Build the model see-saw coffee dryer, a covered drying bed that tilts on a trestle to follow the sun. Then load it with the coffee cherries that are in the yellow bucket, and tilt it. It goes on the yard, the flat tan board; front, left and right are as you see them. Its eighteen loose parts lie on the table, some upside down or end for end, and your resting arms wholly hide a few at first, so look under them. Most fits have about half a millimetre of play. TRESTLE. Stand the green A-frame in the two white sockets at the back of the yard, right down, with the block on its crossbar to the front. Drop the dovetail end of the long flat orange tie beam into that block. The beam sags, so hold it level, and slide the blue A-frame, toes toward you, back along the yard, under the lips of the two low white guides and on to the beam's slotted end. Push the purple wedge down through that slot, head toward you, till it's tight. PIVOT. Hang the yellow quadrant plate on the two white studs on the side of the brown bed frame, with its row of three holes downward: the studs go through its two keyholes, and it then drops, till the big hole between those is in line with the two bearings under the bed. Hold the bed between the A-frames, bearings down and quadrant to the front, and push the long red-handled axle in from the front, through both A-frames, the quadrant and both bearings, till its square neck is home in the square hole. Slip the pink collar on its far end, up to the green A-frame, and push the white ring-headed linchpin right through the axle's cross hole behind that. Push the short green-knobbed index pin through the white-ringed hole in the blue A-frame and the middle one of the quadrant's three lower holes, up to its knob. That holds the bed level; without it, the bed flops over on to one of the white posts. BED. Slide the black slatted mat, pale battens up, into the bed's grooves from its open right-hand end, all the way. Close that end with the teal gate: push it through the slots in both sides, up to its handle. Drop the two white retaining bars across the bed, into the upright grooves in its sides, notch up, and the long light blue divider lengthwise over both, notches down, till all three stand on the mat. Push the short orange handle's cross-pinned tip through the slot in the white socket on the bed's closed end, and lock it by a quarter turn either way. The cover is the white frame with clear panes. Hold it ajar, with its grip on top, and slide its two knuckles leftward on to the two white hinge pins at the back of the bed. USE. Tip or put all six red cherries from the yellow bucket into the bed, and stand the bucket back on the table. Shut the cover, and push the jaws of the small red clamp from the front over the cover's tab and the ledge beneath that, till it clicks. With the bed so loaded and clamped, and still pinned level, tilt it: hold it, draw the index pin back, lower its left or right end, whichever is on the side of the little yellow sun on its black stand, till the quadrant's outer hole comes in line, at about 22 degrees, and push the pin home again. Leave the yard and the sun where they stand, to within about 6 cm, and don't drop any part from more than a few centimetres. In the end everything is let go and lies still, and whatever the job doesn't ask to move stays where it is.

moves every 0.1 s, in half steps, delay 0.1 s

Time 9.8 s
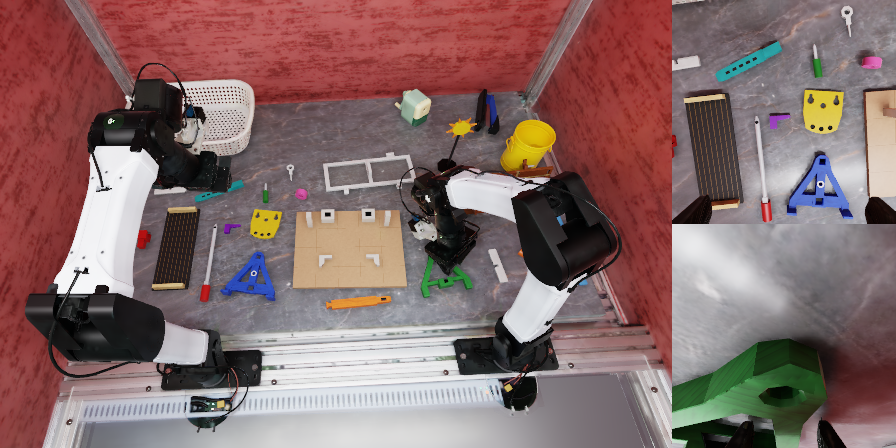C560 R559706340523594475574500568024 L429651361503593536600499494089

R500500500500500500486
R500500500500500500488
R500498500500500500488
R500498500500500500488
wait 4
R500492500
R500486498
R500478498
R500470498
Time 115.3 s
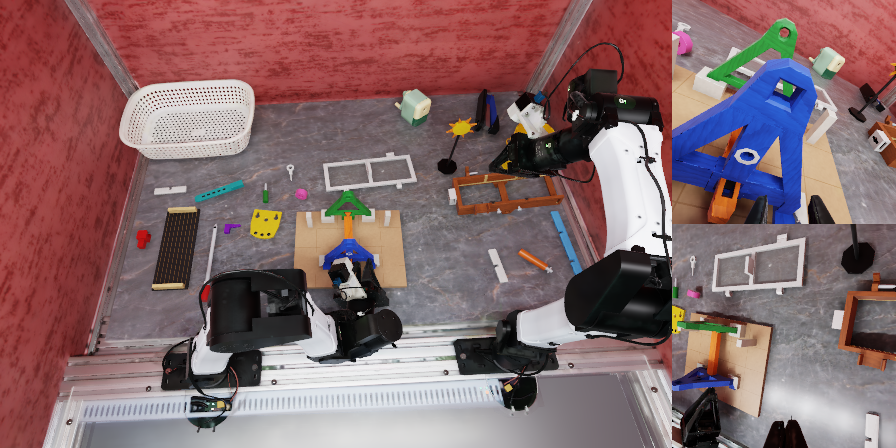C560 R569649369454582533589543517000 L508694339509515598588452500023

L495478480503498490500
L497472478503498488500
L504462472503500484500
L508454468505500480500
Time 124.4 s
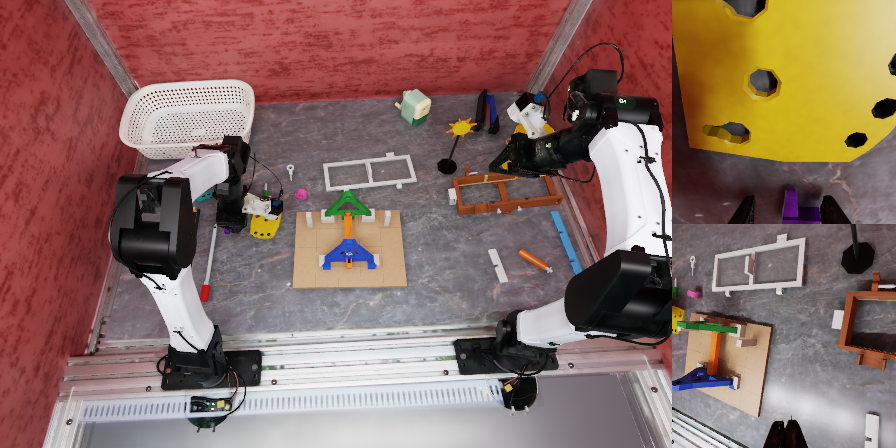C560 R569649369454582533589543517000 L428706369484599499509500400037

L494512496
L494510494
L494508496
L496506498
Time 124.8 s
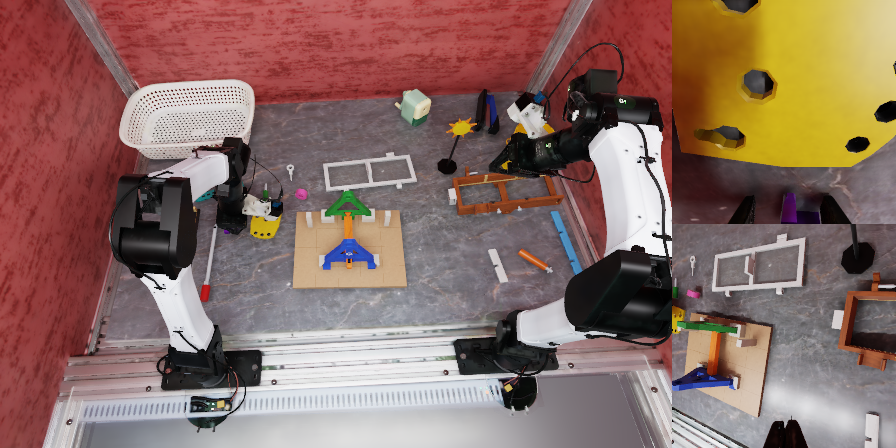C560 R569649369454582533589543517000 L427707369483599499509500400037

hold
L498502500500500502463
L498502500500500502463
L500502502500500500484
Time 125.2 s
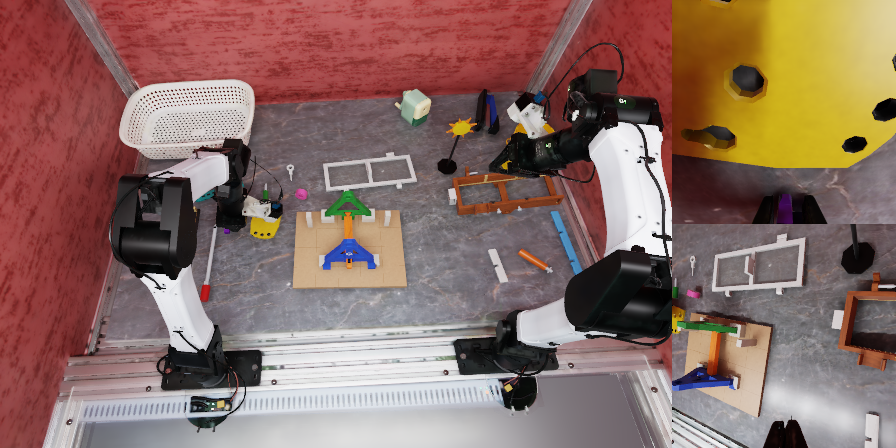C560 R569649369454582533589543517000 L427707368482598498509500400012

L502502504502500500493
L502502504502500500493
L502502504502500500493
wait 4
R484492499504492494525 L500490500
R468484496509484490525 L500478498
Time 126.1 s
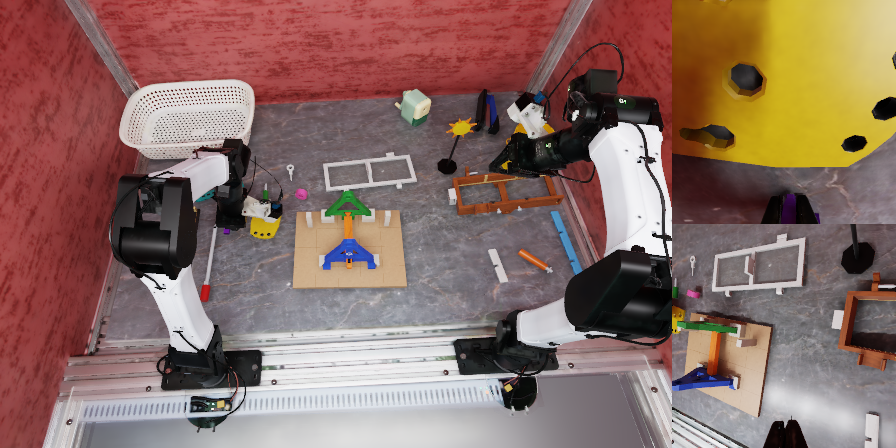C560 R569649369454582533589543517000 L427707368482598498509500400008

R444484493517470481517 L500464498
R426482490525460475500 L502450500
R421484487534452468500 L512434493500492494493
R421486485538450466500 L525422487501486488493
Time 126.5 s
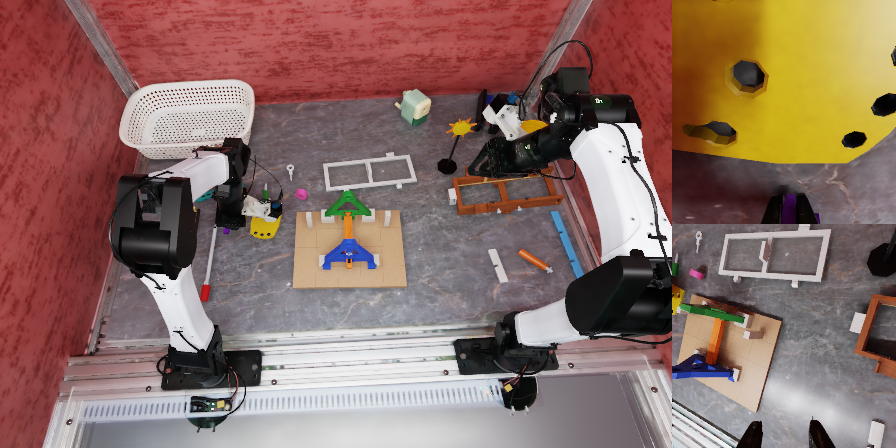C560 R561649368455584529588537529024 L427706368482598498509500400008

R427496484538450464500 L544428473497472478493
R431502488538452464500 L559436459496460468493
R433504488540454464500 L573450448490448459493
R432502490542454464500 L584458441487438455493
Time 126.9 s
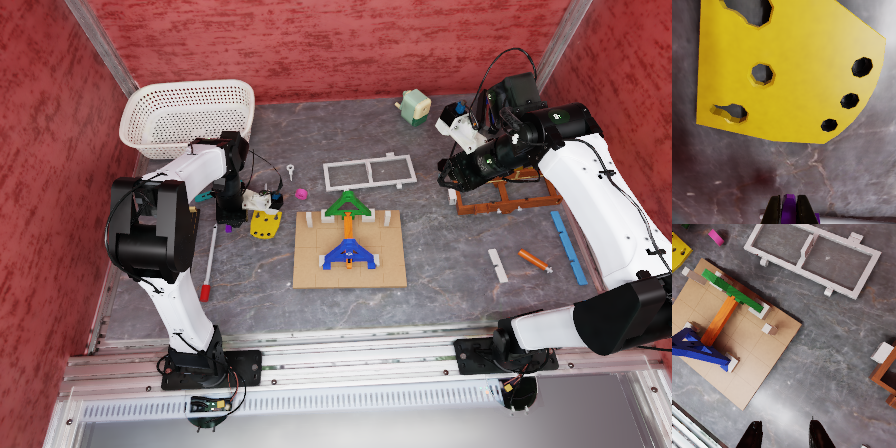C560 R544651363460587529578516561024 L430701366490599495521497402008

R432500490544454467500 L592464433479428453493
R434498490546454467500 L596466428473422450493
R435500488546452467500 L598462428467418452493
R433500486548452467500 L596458430465418454493
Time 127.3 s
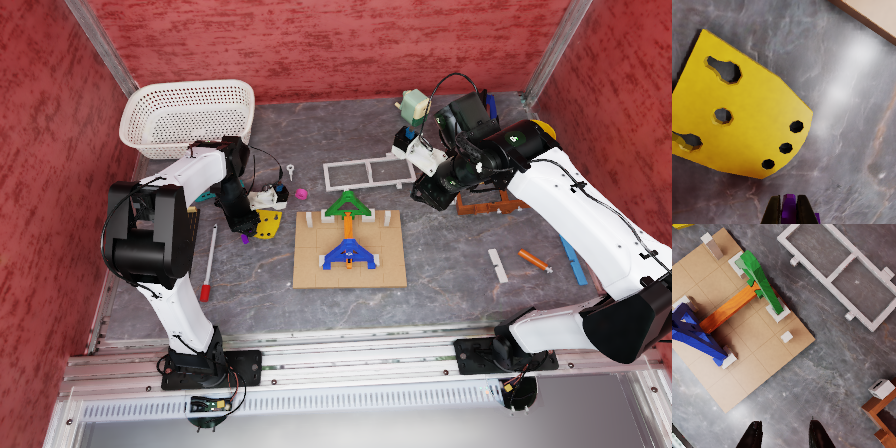C560 R531654358467589532559493581024 L441700358512598487549482415008

R431500486550452467500 L596450434461418456493
R429502484550450465500 L592446435456418457493
R427506482550450463500 L588442441452420461493
R425512482552448461500 L585442445448424463493
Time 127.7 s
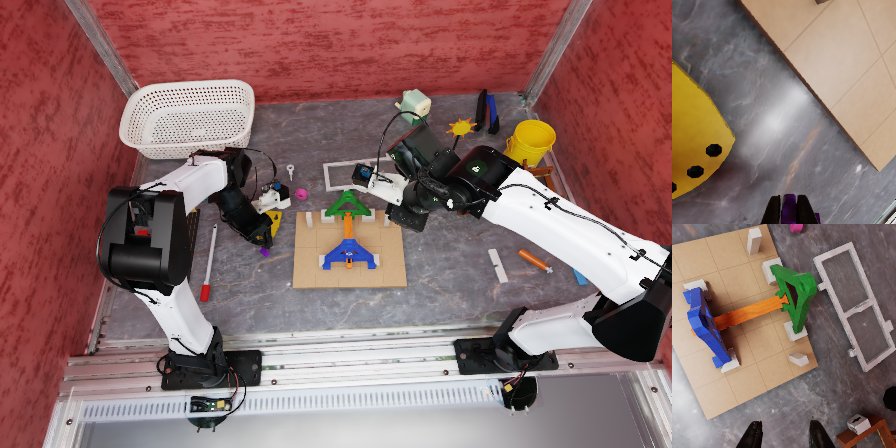C560 R518657351470587540530469590024 L453699350536591479572459444008

R429518480550452461500 L581438447444426467493
R433516480548454463500 L579436447440428466493
R439512482548458467500 L575434448438430470493
R443510481546460469500 L571434450436434470493
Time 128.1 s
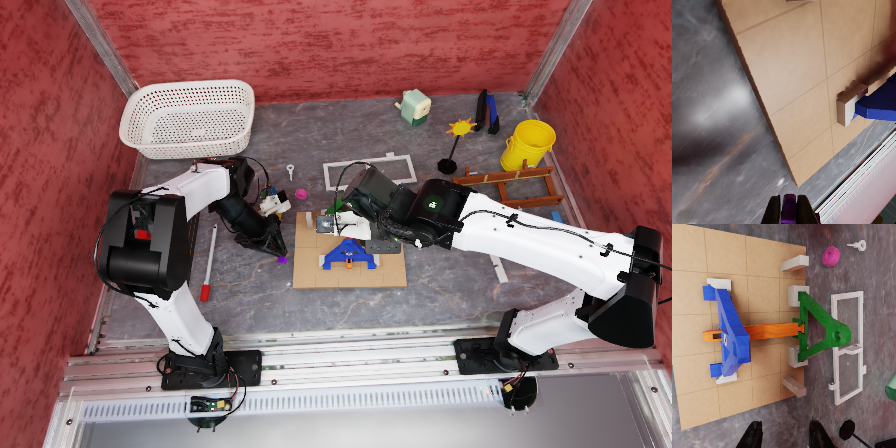C560 R506662344474583549495449586024 L463695343555579473578440483008

R443514475548458467500 L565436456437440474493
R440516468548456465500 L560440462439446476493
R436522462552452461500 L552446471445454479493
R434526456555450457500 L547452477453460479493
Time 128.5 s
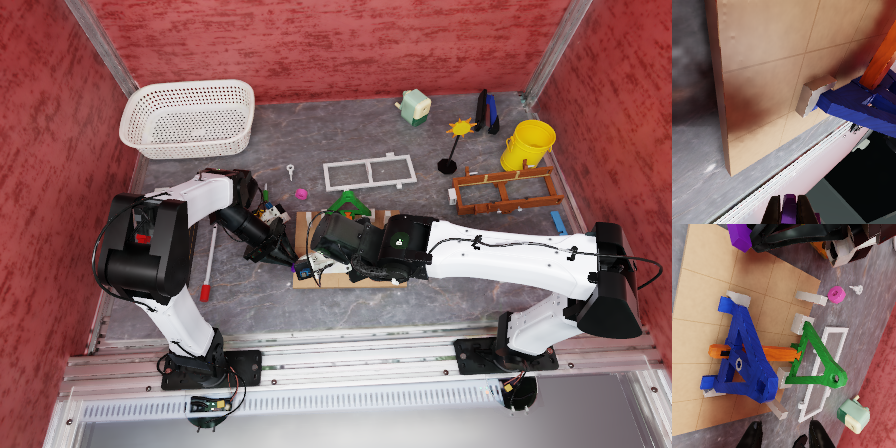C560 R496667336475578558465437569024 L471692336569565469572435524008

R440528458555450457500 L537464482463468482493
R446526461553454459500 L531476486471476484493
R457522473548462465500 L524474493483484487493
R463518480544466469500 L518472497491490489493
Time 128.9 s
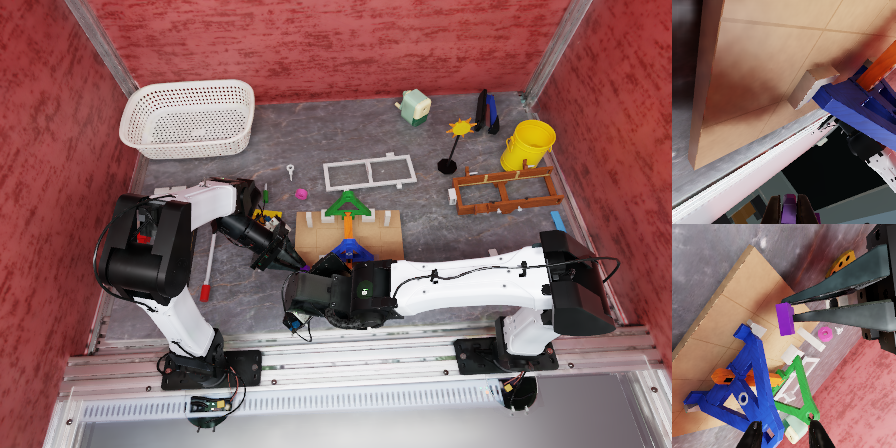C560 R488674327474571565437436544024 L475691333576557468565438544008

R472514492535474476500 L514472499495494490493
R478512501529480482500 L512472497494496492493
R486502505521490489500 L512472495494496492493
R492496508516494493500 L510474495494496492493
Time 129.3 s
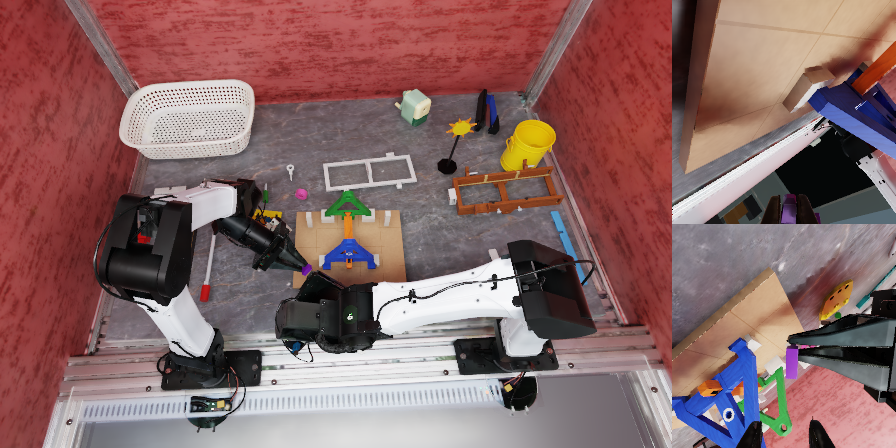C560 R483679324472564571423441523024 L476691334577555469563438547008

R494492504512498497500 L508476494496498492493
R496490504510498499500 L506478494498498494493
R498492504508500498500 L502484496
R498492504508500498500 L500490496
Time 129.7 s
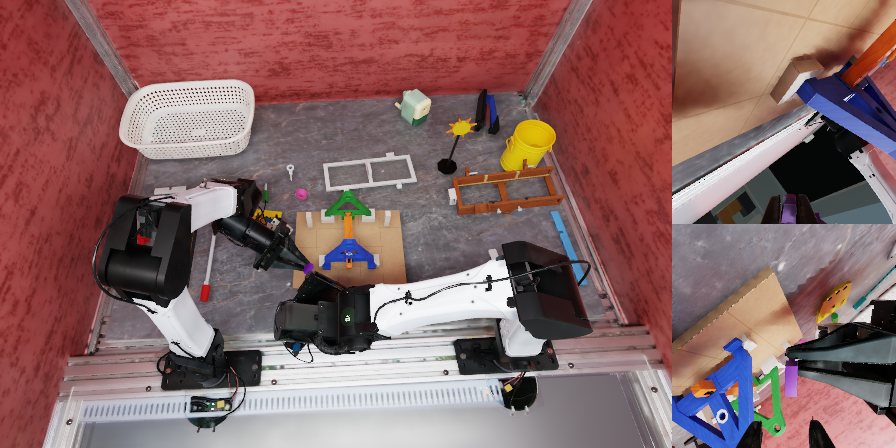C560 R482680324472563573421442520024 L477688333580552469560437549008

R498494502506500500500
R498494500
R498494500
hold
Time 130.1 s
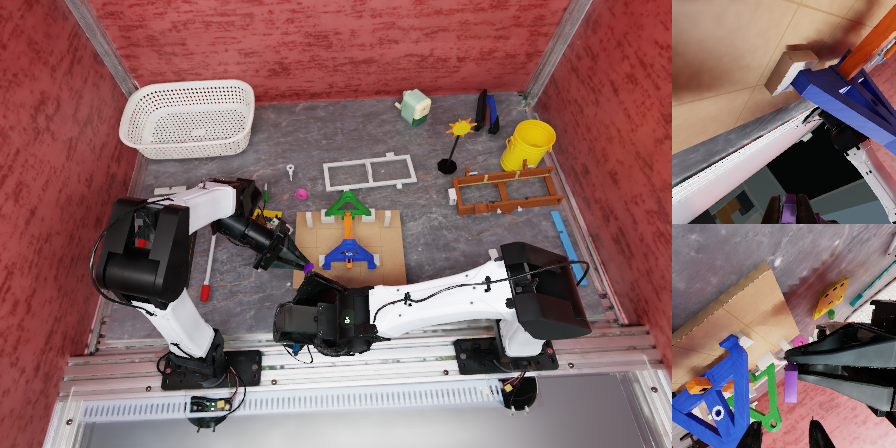C560 R482679324472561575421441518024 L477687333580552469560437550008

hold
hold
R495508514
R491516523502500502500
R490520527
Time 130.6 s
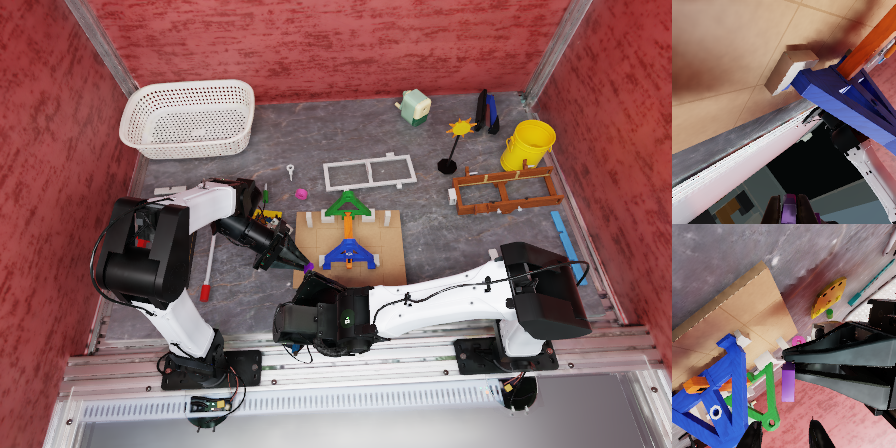C560 R481679325471560575421441517024 L477687333580552469560437550008

R492528530
R494526526
R493522522
R495520518
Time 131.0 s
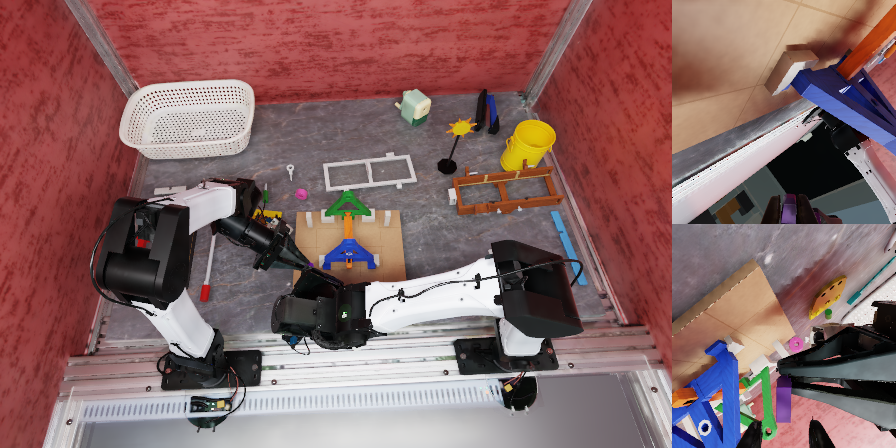C560 R480681328471558576422440516024 L477687333580552469560437550008

R495522516
R497520512
R497520510
R498520508
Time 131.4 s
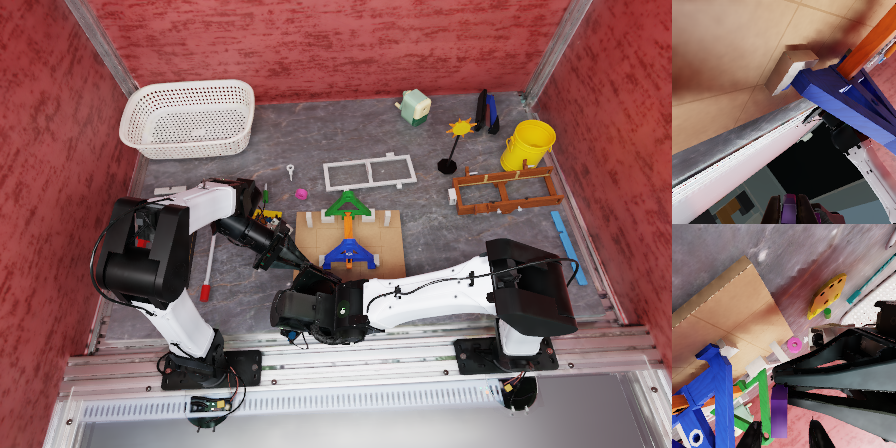C560 R479682331471557577422440516024 L477687333580552469560437549008

R500520506
R500518504494498498500
R502516500494498498500
R502516496494498498500
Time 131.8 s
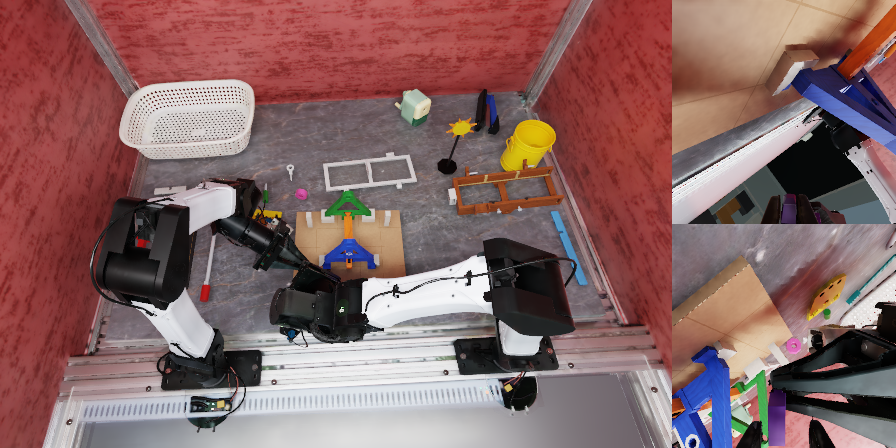C560 R479682331471557577422439516024 L477687333580552469560437549008

R502516496494498498500
R502516498494498498500
R502516498494498498500
R502516498494498498500
R502516498494498498476
R502514498496498498476
R500508500496500500490
